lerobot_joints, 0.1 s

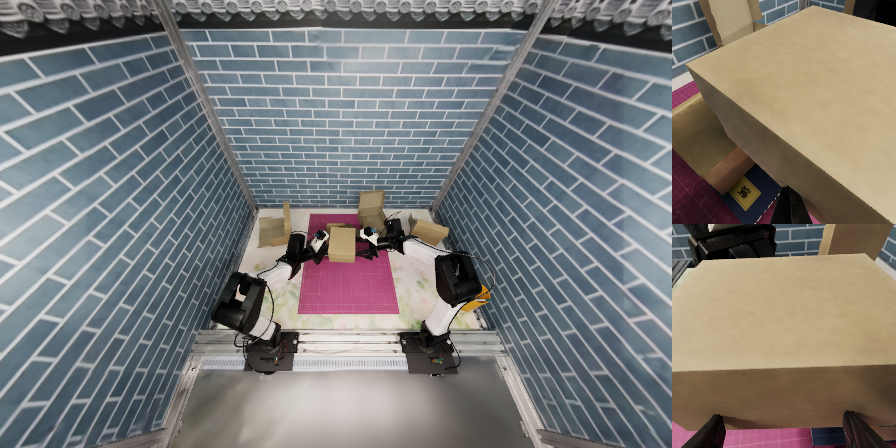R joints 17 104 65 -11 -60 -44, 356 -46 149, 6 93 -37, 100 -8 -2, 71. L joints -19 87 40 20 32 14, 361 93 139, 55 -74 -39, -80 -60 2, 1. Camera -123 62 884, 64 -1 -76, 0 -100 1
{"right_j1.pos": 16.9, "right_j2.pos": 103.6, "right_j3.pos": 65.2, "right_j4.pos": -10.6, "right_j5.pos": -60.5, "right_j6.pos": -43.9, "right_grip.pos": 76, "left_j1.pos": -18.8, "left_j2.pos": 87.0, "left_j3.pos": 39.5, "left_j4.pos": 20.2, "left_j5.pos": 32.3, "left_j6.pos": 14.0, "left_grip.pos": 1}

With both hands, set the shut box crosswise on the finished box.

{"right_j1.pos": 16.2, "right_j2.pos": 111.4, "right_j3.pos": 75.2, "right_j4.pos": -11.1, "right_j5.pos": -63.3, "right_j6.pos": -42.4, "right_grip.pos": 76, "left_j1.pos": -17.1, "left_j2.pos": 93.6, "left_j3.pos": 46.4, "left_j4.pos": 25.7, "left_j5.pos": 33.4, "left_j6.pos": 12.6, "left_grip.pos": 1}
